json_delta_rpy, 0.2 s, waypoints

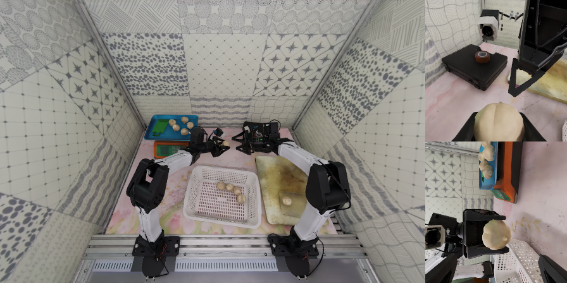R 428 -70 202, 20 93 -32, 5 -34 -94, 92. L 436 -15 179, 35 -89 -28, -93 -37 3, 45. Camera -46 60 799, 63 0 -77, 0 -100 0

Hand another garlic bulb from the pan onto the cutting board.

{"right": {"position": {"x": 0.4, "y": -0.9, "z": -0.5}, "rotation": {"roll": 0.2, "pitch": 0.1, "yaw": 0.0}, "grip": 0.99}, "left": {"position": {"x": 0.8, "y": 0.6, "z": 5.7}, "rotation": {"roll": -0.3, "pitch": -0.5, "yaw": 0.3}, "grip": 0.42}}
